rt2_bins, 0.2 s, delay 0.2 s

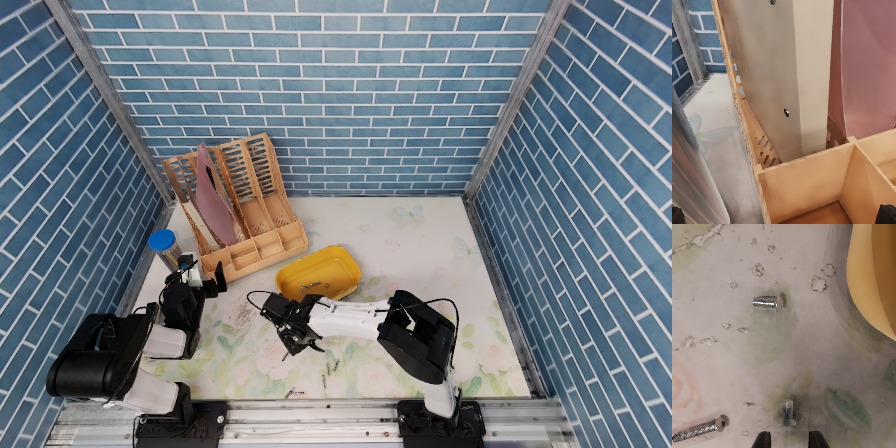R 189 39 35, 19 15 -97, 63 -78 1, 21. L 361 323 118, 97 12 -20, 12 -99 -3, 93. Camera -122 -51 901, 63 -1 -77, -1 -100 1

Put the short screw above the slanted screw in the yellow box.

0 129 129 125 128 128 128 196 128 128 128 128 128 128 1
